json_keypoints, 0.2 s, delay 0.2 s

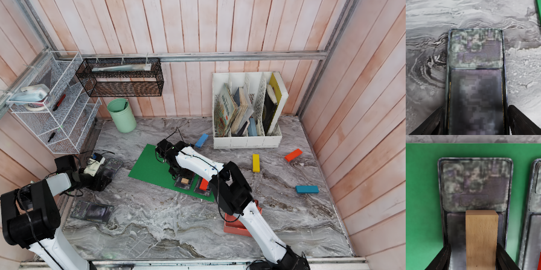R 408 -1 27, 24 -10 -97, -40 -92 0, 48. L 431 381 14, 51 -25 -82, -44 -90 0, 75. Camera -77 -55 889, 63 -4 -78, -9 -100 -2
{"right": {"points": [379.4, 11.3, 143.0, 421.3, 30.0, 27.0, 394.0, -32.6, 27.1]}, "left": {"points": [370.4, 411.6, 113.0, 410.2, 338.4, 14.4, 452.5, 423.6, 14.1]}}

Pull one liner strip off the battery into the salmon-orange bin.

{"right": {"points": [377.9, 7.9, 208.5, 418.2, 25.9, 91.7, 390.1, -37.7, 92.9]}, "left": {"points": [368.2, 394.6, 170.7, 416.1, 335.7, 69.9, 448.4, 406.2, 74.0]}}
